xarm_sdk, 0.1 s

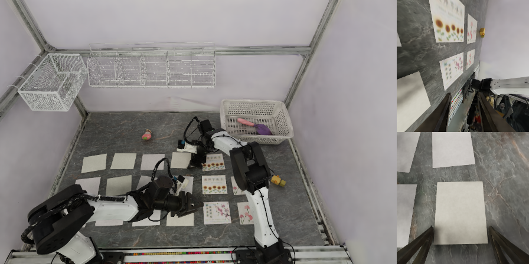R 427 -35 14, 4 57 -82, 100 -7 -1, 91. L 172 -63 77, 2 -88 -47, 3 -47 88, 45. Camera -109 -56 883, 63 -2 -78, -2 -100 1
right.set_servo_cartesian([427.4, -34.7, 14.1, -179.6, -34.5, 85.6])
right.set_gripper_position(844)
left.set_servo_cartesian([172.0, -62.6, 77.4, 118.0, 0.8, 2.0])
left.set_gripper_position(421)

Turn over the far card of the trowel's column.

right.set_servo_cartesian([425.5, -35.7, 12.1, -178.8, -34.3, 85.1])
right.set_gripper_position(850)
left.set_gripper_position(423)
